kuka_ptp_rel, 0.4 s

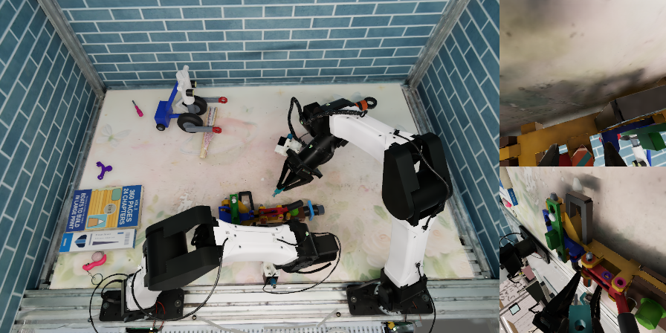R joints 23 116 89 -75 -49 2, 266 -55 116, -41 65 -64, 7 -68 -73, 16. L joints -78 118 79 -60 -42 99, 176 -4 45, 62 26 -74, -8 96 26, 36. Camera -100 31 833, 51 0 -86, -2 -100 -1

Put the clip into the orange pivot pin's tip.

R: GRIP(0.0)
L: PTP_REL {A1 0.00, A2 -0.06, A3 -0.21, A4 0.32, A5 -0.03, A6 0.11}
L: GRIP(33.5)
